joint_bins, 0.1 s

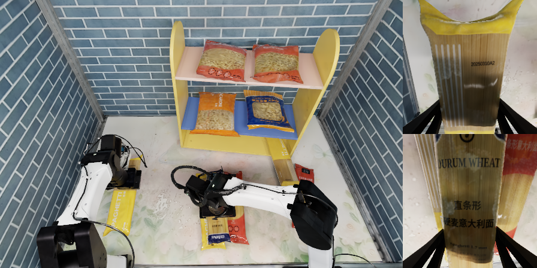R joints 60 112 83 -59 11 59, 210 1 53, 18 -7 -98, 1 -100 7, 75. L joints 6 81 64 -59 2 5, 286 329 127, 24 0 -97, 1 -100 0, 80. Camera -114 59 882, 64 0 -77, -1 -100 -1

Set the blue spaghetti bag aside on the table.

136 144 152 121 128 134 178 128 128 128 128 128 128 190
